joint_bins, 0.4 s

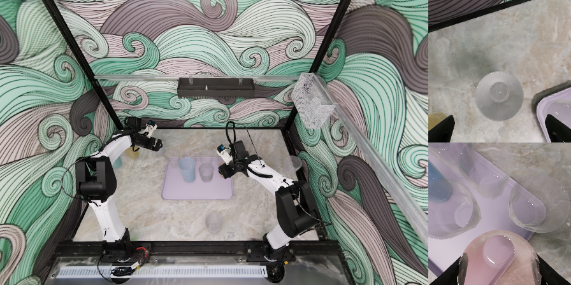R joints 23 91 61 -27 -10 -14, 355 -126 115, 44 36 -83, 64 -77 0, 72. L joints 2 115 93 -35 11 17, 512 274 124, 53 -19 -82, -34 -94 0, 96. Camera -130 -64 879, 65 0 -76, 0 -100 0

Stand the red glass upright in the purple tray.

129 133 124 138 129 129 173 128 131 108 153 129 129 233
